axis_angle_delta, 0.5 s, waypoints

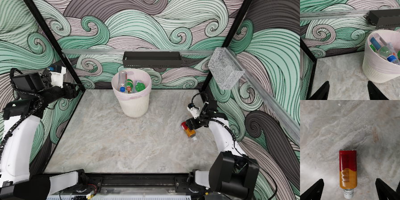R 321 -339 131, 43 15 -89, 41 -91 5, 82. L 383 323 395, 90 -19 -40, -20 -98 1, 64. Camera -59 -63 801, 65 0 -76, 0 -100 0

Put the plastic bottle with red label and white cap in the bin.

right position: -1.3 -0.2 -1.3; rotation: 0.54 0.82 0.17 3.1
left position: 0.0 0.0 0.0; gripper: 6.5
